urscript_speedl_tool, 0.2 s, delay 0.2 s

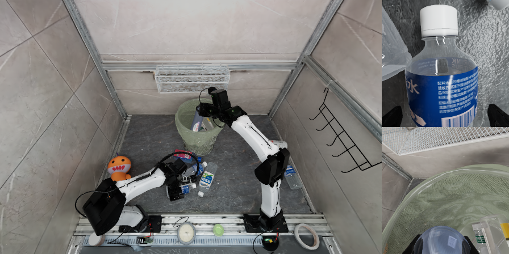R 52 587 614, -51 52 69, 85 42 30, 41. L -72 858 273, 19 98 3, 21 -1 -98, 91. Camera 902, 0 77 64, 100 0 0

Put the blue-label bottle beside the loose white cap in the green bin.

speedl(in_tool([-0.071, 0.006, 0.139, -0.18, -0.22, -0.09]), a=5) # right
rq_move(197) # right
speedl(in_tool([-0.013, 0.011, 0.004, -0.04, -0.04, 0.02]), a=5) # left
rq_move(113) # left
